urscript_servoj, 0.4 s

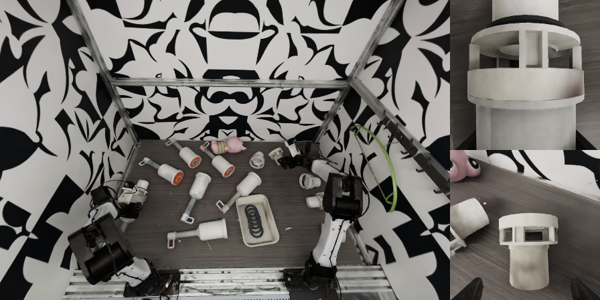R joints -9 121 85 -12 -27 -24, 548 -320 83, 66 34 -67, 44 -90 -2, 80. L joints 37 90 46 -22 21 43, 299 452 40, 50 -7 -86, -18 -98 -3, 71. Camera -91 66 900, 65 -5 -76, -3 -100 4
servoj([-0.1572, 2.1132, 1.4897, -0.2082, -0.4690, -0.4264]) # right
rq_move(23) # right
servoj([0.6408, 1.5694, 0.7972, -0.3808, 0.3650, 0.7553]) # left
rq_move(48) # left

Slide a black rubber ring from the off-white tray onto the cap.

rq_move(22) # right
servoj([0.6409, 1.5700, 0.7910, -0.3756, 0.3622, 0.7561]) # left
rq_move(16) # left
